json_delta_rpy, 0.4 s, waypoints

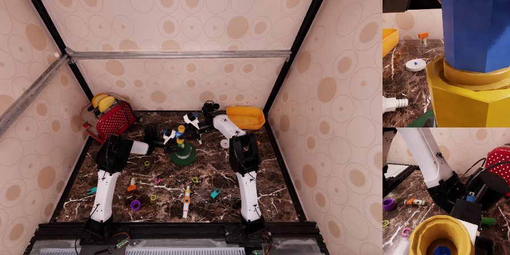R 401 -8 194, -23 96 -17, 97 23 -3, 31. L 401 -13 86, -14 -99 -7, -99 14 3, 32. Camera -131 -52 878, 64 -1 -77, -1 -100 1

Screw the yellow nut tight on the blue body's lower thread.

{"right": {"position": {"x": 1.5, "y": 6.0, "z": 6.2}, "rotation": {"roll": -0.3, "pitch": -2.0, "yaw": -7.7}, "grip": 0.24}, "left": {"position": {"x": 1.0, "y": -0.7, "z": 30.1}, "rotation": {"roll": -1.3, "pitch": -2.4, "yaw": 6.5}, "grip": 0.29}}
